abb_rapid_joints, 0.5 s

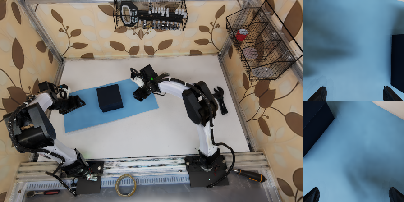R joints 34 120 86 -24 -11 -11, 402 12 62, 32 45 -83, 76 -64 -6, 86. L joints 22 95 56 -36 26 5, 328 363 57, 37 -32 -87, 17 -90 40, 71. Camera -140 -21 875, 51 -3 -86, -5 -100 1
T_ROB_R: MoveAbsJ [34.3,119.7,85.7,-23.8,-10.7,-11.2], vmax, fine, tool0;
T_ROB_R: g_MoveTo 85.9;
T_ROB_L: MoveAbsJ [22.4,95.2,55.9,-36.4,25.8,5.4], vmax, fine, tool0;
T_ROB_L: g_MoveTo 70.7;

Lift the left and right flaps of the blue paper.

T_ROB_R: MoveAbsJ [32.6,118.4,83.8,-28.9,-0.8,11.7], vmax, fine, tool0;
T_ROB_R: g_MoveTo 90.9;
T_ROB_L: MoveAbsJ [26.6,92.0,52.0,-34.2,14.1,9.4], vmax, fine, tool0;
T_ROB_L: g_MoveTo 87.8;
